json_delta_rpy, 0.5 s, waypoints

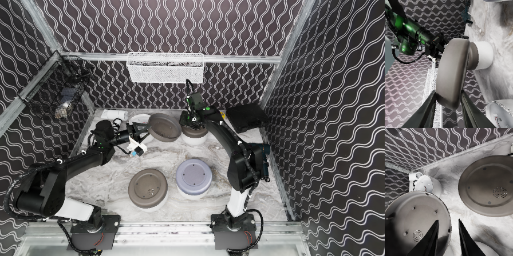R 413 -78 219, 47 41 -78, 3 -89 -46, 34. L 353 88 241, 44 -89 -7, 3 9 -100, 41. Camera -153 -94 885, 62 -3 -78, -1 -100 3

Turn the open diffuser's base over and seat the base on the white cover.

{"right": {"position": {"x": -41.9, "y": -91.8, "z": 17.7}, "rotation": {"roll": -14.6, "pitch": -2.7, "yaw": 4.5}, "grip": 0.36}, "left": {"position": {"x": 19.2, "y": 29.5, "z": 0.4}, "rotation": {"roll": -12.1, "pitch": 31.4, "yaw": 4.2}, "grip": 0.29}}
